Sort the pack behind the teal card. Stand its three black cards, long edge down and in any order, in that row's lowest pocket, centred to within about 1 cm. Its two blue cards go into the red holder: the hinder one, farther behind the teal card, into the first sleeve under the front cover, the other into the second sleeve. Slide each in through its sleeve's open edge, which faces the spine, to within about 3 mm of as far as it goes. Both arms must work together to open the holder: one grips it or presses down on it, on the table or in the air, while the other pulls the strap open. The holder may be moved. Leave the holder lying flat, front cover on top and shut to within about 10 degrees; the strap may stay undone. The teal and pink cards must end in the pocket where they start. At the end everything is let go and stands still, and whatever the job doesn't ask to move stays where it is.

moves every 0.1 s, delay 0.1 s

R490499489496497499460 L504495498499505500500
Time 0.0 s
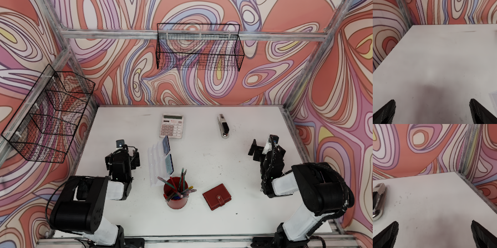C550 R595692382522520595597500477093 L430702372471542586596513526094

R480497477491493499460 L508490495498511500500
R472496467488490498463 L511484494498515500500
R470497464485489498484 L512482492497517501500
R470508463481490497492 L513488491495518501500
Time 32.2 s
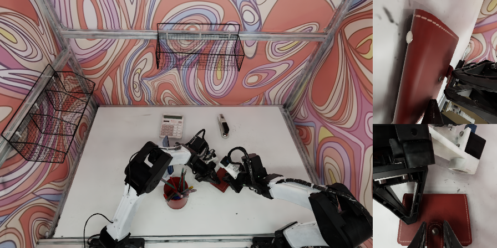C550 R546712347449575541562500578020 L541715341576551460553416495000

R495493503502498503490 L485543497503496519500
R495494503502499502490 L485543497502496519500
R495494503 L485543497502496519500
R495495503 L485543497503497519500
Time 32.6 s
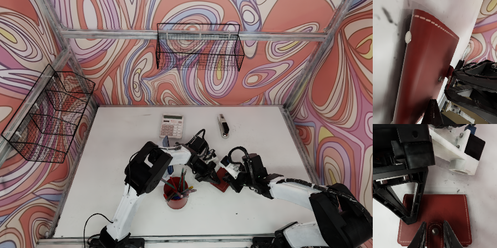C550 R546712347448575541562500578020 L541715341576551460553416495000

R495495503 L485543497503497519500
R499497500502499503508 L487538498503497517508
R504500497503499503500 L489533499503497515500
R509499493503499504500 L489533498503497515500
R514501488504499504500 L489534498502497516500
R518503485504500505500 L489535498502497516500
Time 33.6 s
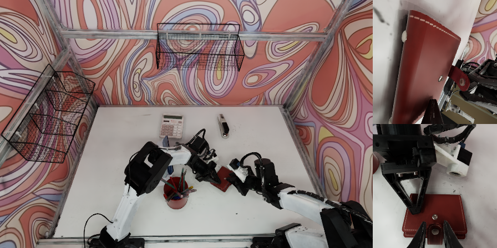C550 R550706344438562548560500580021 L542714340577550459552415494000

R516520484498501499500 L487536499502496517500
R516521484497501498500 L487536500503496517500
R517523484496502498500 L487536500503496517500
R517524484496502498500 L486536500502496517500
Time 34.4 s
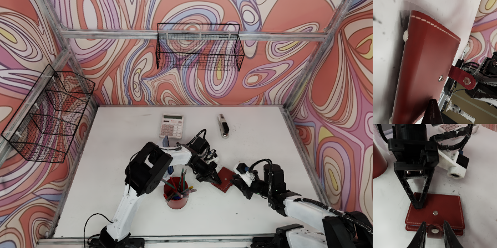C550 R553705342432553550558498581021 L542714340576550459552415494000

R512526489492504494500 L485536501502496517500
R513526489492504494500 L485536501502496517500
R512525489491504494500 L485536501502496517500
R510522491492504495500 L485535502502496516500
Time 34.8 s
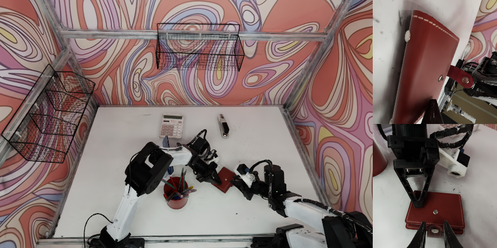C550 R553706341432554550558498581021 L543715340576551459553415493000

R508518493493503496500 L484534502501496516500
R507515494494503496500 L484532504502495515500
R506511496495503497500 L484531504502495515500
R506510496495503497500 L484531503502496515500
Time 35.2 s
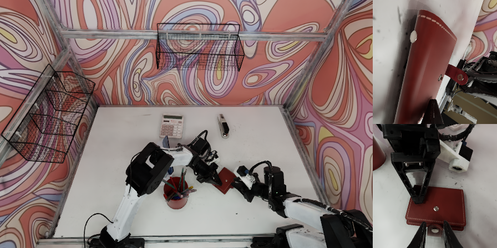C550 R554709340433556549559499581020 L543715339575551459553416492000

R505509497496503498500 L484531503502496515500
R504508497496502498500 L484531504502495515500
R503507497496502499500 L484531504502495515500
R503506497497502499500 L484531504502495515500
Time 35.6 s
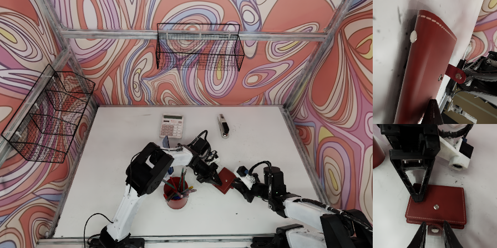C550 R555709340434557549559499581020 L543715339575551459553416492000

R503506497497501499500 L484531504502495515500
R503505498497501499500 L484531504502495515500
R503505498497501499500 L484531504502496515500
R507502494496503497509 L482536503502495517500
R512499490495504495500 L480542502502495519500
R515501488494504493500 L480541502502495519500
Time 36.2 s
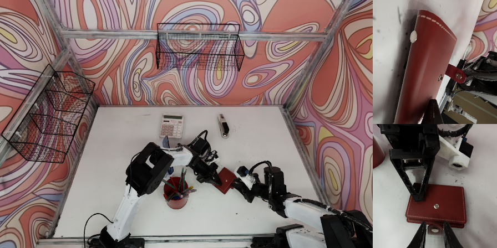C550 R555709339435558549560500580021 L543715339575551459553416492000

R514504488494502493500 L480541503502495519500
R511504491495500494500 L479541503502495519500
R507502495497499496500 L480541503502495519500
R505502497498499496500 L480541503502495519500
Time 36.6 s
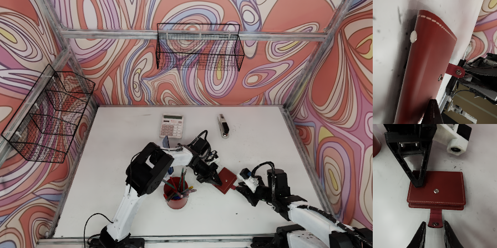C550 R560711335441566547564502577021 L543715339575551459553416492000

R502498499501497497500 L480541503502495519500
R501496501503496498500 L480541503502495519500
R500495502503496499500 L480541503502495519500
R496490505505495500500 L480541503502495519500
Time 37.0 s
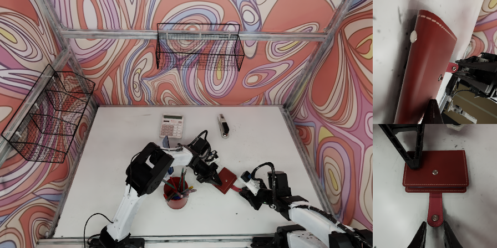C550 R564716332447573543566504575020 L543715339575551459553416492000

R493487508507495502500 L480541503502495519500
R491484511508495503500 L480541503502495519500
R490483513509495504500 L480541503502495519500
R490482513510495504500 L480541503502495519500
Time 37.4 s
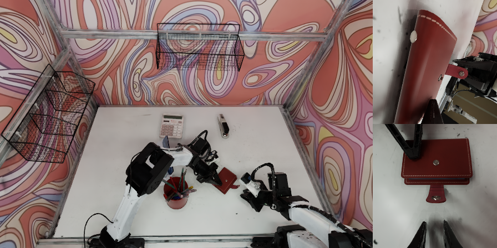C550 R565718330449576540566505575020 L543715339575551459553416492000

R490481514510495504500 L480541503502495519500
R490481514510495504500 L480541503502495519500
R491483512508496504500 L480541503502495519500
R493486510506497504500 L479541503502495519500
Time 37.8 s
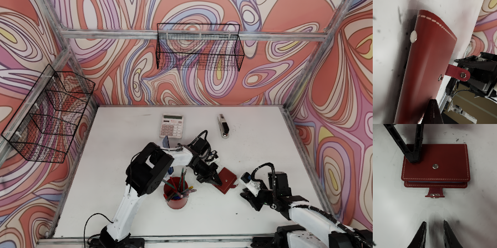C550 R564716332448574542565502576020 L543715339575551459553416492000

R495491505504498503500 L480541503502495519500
R497496502 L480541503502495519500
L480541503502495519500
L480541503502495519500
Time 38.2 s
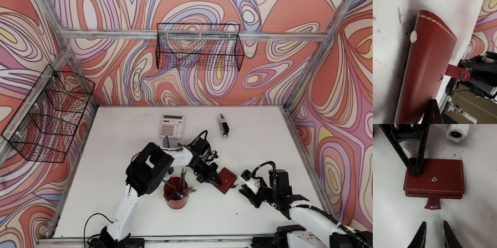C550 R563713334444570545563500578020 L543715339575551459553416492000

R500502499 L479541503502495519500
R501502499 L479541503502495519500
R501502499 L480541503502495519500
R501502499 L480541503502495519500
R501502499 L480541503502495519500
R501502499 L480541503502495519500
R501502499 L480541503502495519500
L480541503502495519500
L480541503502495519500
R501498501504497497540 L486527502501496512490
R501496504510493494540 L493513501500498506500
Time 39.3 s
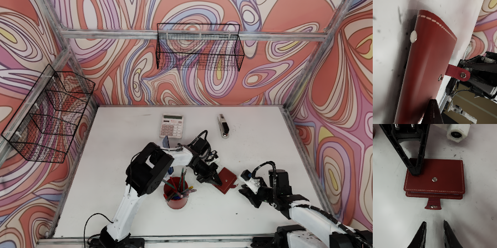C550 R563713334444570545562500578029 L543715339575551459553416492000

R502495505511493493540 L496508500500499503500
R503492507515491492535 L496494504500499503500
R503491508517490491526 L495481507500499502500
R503493507515491492509 L496477509
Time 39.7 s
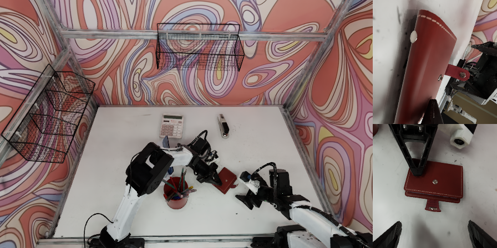C550 R563711335444568547556489582089 L543715339575551459553416493000

R503494506514491492500 L493466514
R504495506514491491500 L491453522503500499500
R504494506515492492500 L490445528505500497500
R503492507516491492500 L484441527508501496500
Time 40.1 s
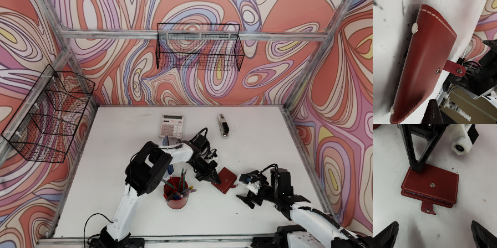C550 R563709337444566550546474585093 L541711341573553456557418497000

R503493507516491492500 L479441520510502496500
R503495505515490492500 L476439515511503496500
R502495504515490492500 L471438513516504495500
R501494503515489492500 L467439512521505494500
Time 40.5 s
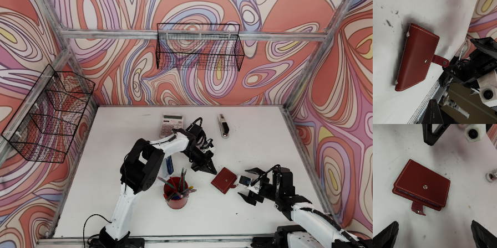C550 R564706339444562556536458583093 L536701346573554458557418494000

R500494503515490492500 L464444510522506494500
R501494504516488492500 L461450509526507494500
R501493505518487491500 L458457508528508495500
R501495503514490493500 L468466506523507496500
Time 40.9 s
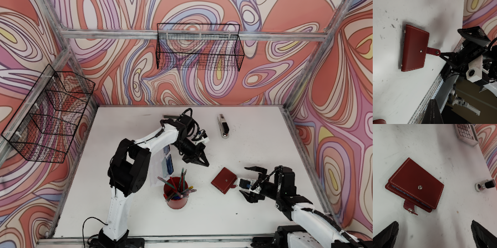C550 R564704342443558559524443579093 L526689350574557464553418478000

R500495502515489492500 L467472505525507496500
R500494503517488491500 L465477504526508496500
R501493505519486490500 L460479505530509496500
R501493505520485489500 L459477509533509495500
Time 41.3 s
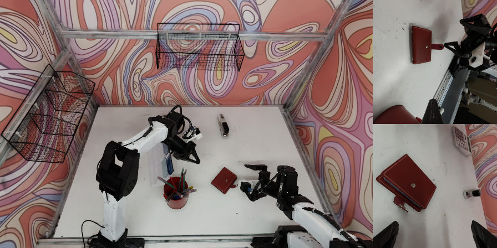C550 R565701344442553562510429570093 L515686351573561470549422460000

R500492506521484489500 L461479510535509495500
R499490508523484489500 L462481509535510495500
R497492514523484489500 L463483511536510495500
R496494520523484489500 L463483513537510495500
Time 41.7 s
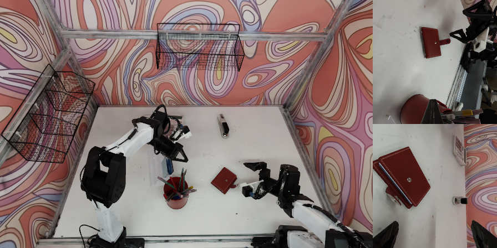C550 R566700346438548562493418556093 L503684352574565480543433440000

R494502528518488492500 L464483512537510495500
R494505533515493495500 L467483512536510495500
R494501528512496498500 L477482510530509496500
R496500519511498499500 L480485508530509496500
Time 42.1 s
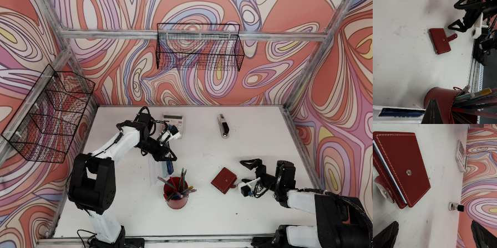C550 R565706352435547560482414547093 L492684354575565491536448422000

R497501513510499499500 L482487505531509496500
R498502508507499500500 L485486504527507496500
R498502503504499500500 L487485505528507496500
R498498500503500500500 L490485505528507496500
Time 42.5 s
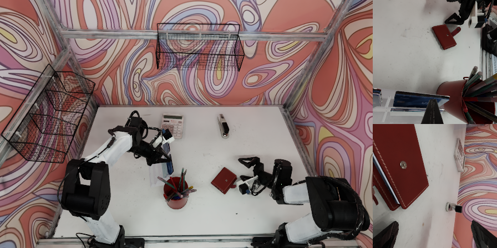C550 R564707356435543562481411541093 L487686353576565498529463412000

R498498499 L491487503526506495500
R498500497 L494483505522505495500
R498501496 L495482507521504495500
R499502496 L495482506521504495500
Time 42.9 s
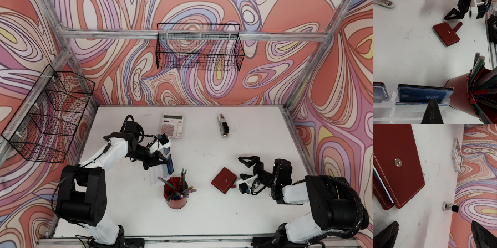C550 R564706357434541563480410538093 L484688352577564504524476406000

R500502497 L494484503521504495500
L494484503521505495500
L496482505520504495500
L497481506517503496500
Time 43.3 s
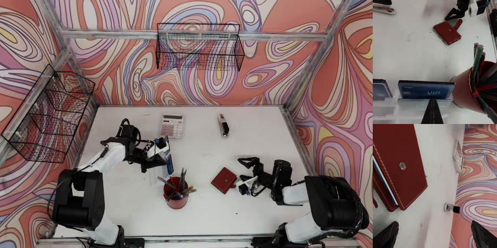C550 R564707356434542563480410539093 L482689351578562508521486403000

L499480506514502496500
L500479507512502497500
L500480506510501497500
L499481505509501497500
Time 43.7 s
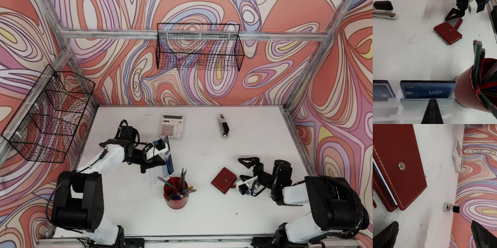C550 R564707356434541563481410539093 L482689351579561510519492402000

L499483505508500497500
L500488504505500498500
L501494502
L500498501
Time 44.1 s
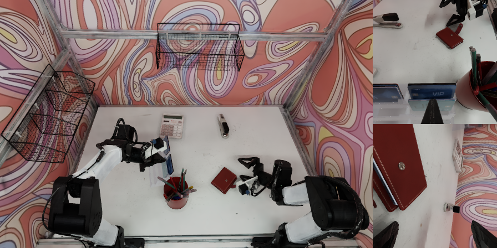C550 R564707356434542563481410539093 L481685352580558514519498402000

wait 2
R500501501
R500503501
R500505501
R500507501
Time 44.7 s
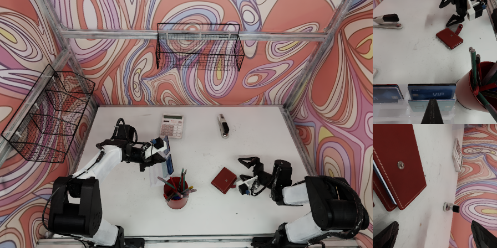C550 R564706356435541563481410539093 L482685352581557514518498402000

R500509500499499500500
R500509500
R500508501
R501508501
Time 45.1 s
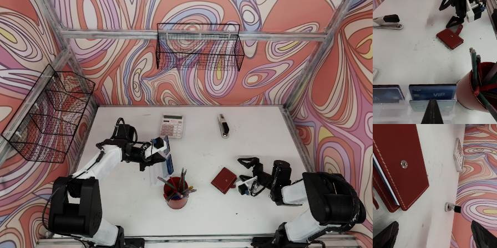C550 R564708357435542563481410539093 L482684353581557514518499402000

R501507501
R501509500
R500500500500500500500
R500500500
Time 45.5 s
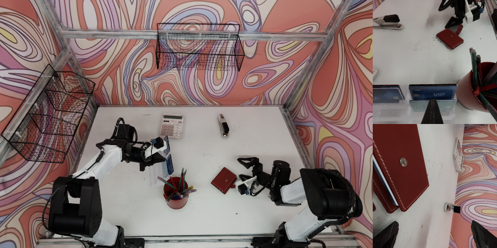C550 R564709358434540564481409537093 L482684353581557514518499402000

hold
R502502500
R501503500
R501502500
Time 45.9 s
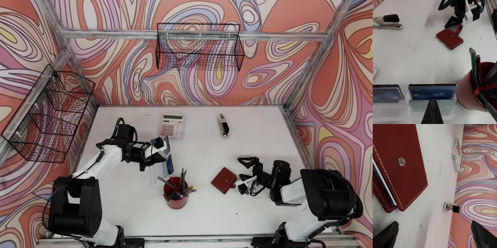C550 R564708358434540564481409537093 L482684353581557514518498402000

R501502500
hold
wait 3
R501499500 L500501500500500500540
R501497499499499500500 L500501500500500500540
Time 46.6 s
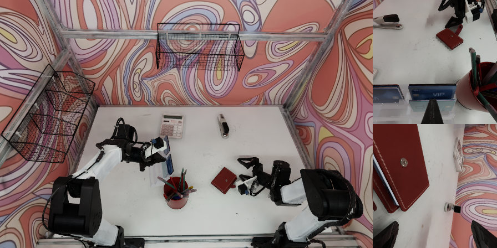C550 R564709357434541564481409538093 L482684353581557514519498402007

R498496497 L500501500500500500540
R495496496499498500500 L500501500500500500540
R492497496 L500501500500500500540
R490498495 L500501500500500500528
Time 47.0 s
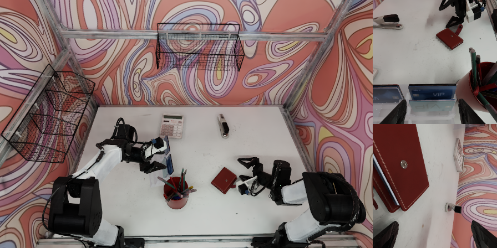C550 R564708357434542563481410539093 L482684353581557514519498402066

R487498494 L500501500500500500512
R487499494
R488498494
R489497495
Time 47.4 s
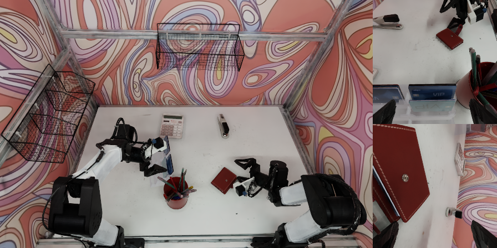C550 R560708355433543561480411540093 L482684353581557514519498402093

R491492498
R494489500501501501500
R495486506497504504500
R494485511492506507500
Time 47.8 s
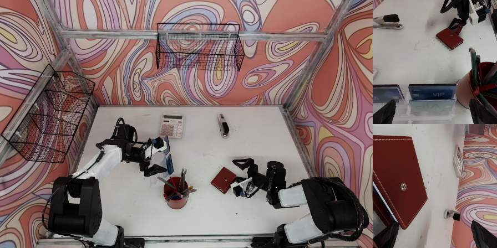C550 R558706354434543562480411540093 L482684353581557514519498402093

R492485516486508510500
R492486519482510511500
R492490517479512511500
R491494515476513510500
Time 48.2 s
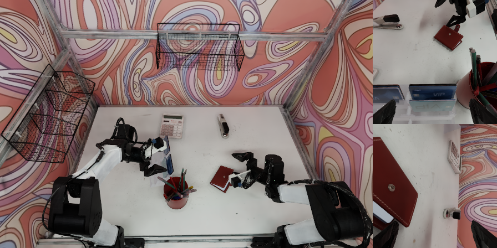C550 R556702358435544562489414550093 L482684353581557514519498402093

R491498514475513510500
R490499514475514509500
R488501515476515509500
R486506516475515509500
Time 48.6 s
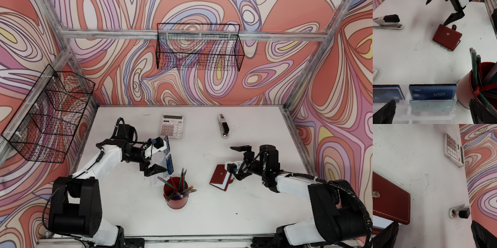C550 R552699365438551559506428569093 L482684353581557514519499402093

R484511517476516511500
R482513519478517513500
R478517521480517514500
R475518523483517515500
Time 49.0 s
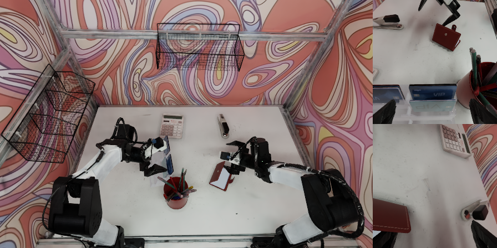C550 R548701369440558555521445581093 L482684353581557514519499402093

R481511521490513512500
R483507520495510510500
R485504520499508508500
R483504521501506507500
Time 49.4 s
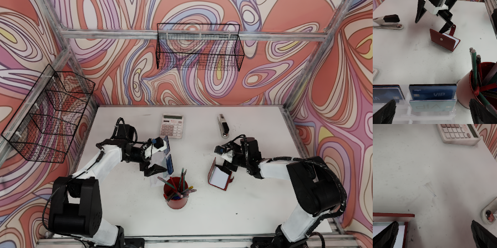C550 R542709373442563552538464585093 L482684353581557514519499402093

R485503518502504506500
R487501516503503504500
R488499515504502503500
R488500514505501503500
